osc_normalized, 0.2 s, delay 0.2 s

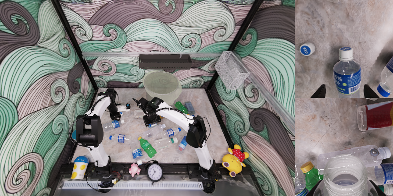R 276 27 135, 9 2 -100, 34 -94 2, 61. L 341 275 115, 4 -13 -99, -95 -33 1, 53. Camera -129 54 890, 65 0 -76, 0 -100 0

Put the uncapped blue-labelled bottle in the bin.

[-0.003, -0.003, 0.000, -0.013, 0.004, 0.000, 0.56, 0.000, 0.000, 0.000, 0.000, 0.000, 0.000, -0.14]
